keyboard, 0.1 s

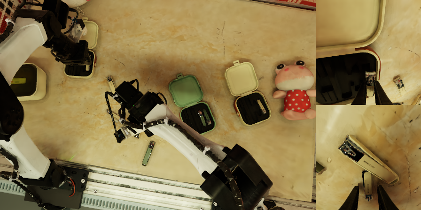R -26 730 79, 1 100 0, -52 1 86, 27. L -250 710 285, 25 97 -4, 97 -25 -7, 11. Camera 750, 0 98 18, 100 0 0

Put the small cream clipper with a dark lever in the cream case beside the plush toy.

L> x11
